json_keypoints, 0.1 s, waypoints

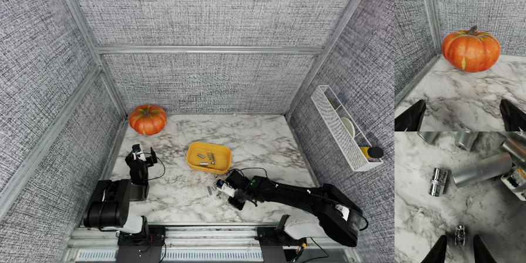R 153 -112 17, 10 19 -98, 85 -53 -1, 33. L 366 350 124, 96 23 -18, 23 -97 0, 92. Camera -109 66 872, 63 0 -78, 0 -100 0
{"right": {"points": [140.5, -134.0, 134.2, 130.3, -97.6, 17.3, 175.0, -125.5, 16.6]}, "left": {"points": [251.2, 322.2, 145.4, 379.0, 295.7, 123.7, 352.9, 404.2, 124.1]}}

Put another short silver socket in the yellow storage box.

{"right": {"points": [142.2, -132.7, 133.0, 134.0, -94.5, 16.5, 178.8, -122.6, 16.1]}, "left": {"points": [251.3, 322.2, 145.5, 379.1, 295.7, 123.9, 353.0, 404.2, 124.3]}}
